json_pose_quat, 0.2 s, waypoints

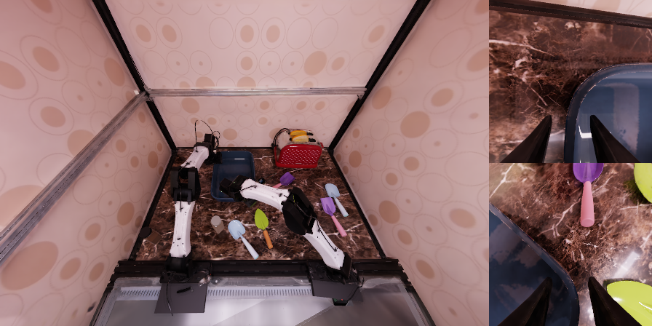R 334 16 57, 42 -38 -82, -78 -61 -11, 50. L 582 241 45, 40 -10 -91, 2 -99 12, 51. Camera -54 64 798, 64 -1 -77, -1 -100 0
{"right": {"position": [0.334, 0.016, 0.057], "rotation": [0.080, 0.851, -0.432, 0.287], "gripper": 0.050}, "left": {"position": [0.582, 0.241, 0.045], "rotation": [0.056, 0.978, 0.020, 0.201], "gripper": 0.051}}

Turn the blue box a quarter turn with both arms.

{"right": {"position": [0.333, 0.015, 0.057], "rotation": [0.080, 0.852, -0.432, 0.286]}, "left": {"position": [0.583, 0.240, 0.054], "rotation": [0.060, 0.976, 0.017, 0.208], "gripper": 0.050}}
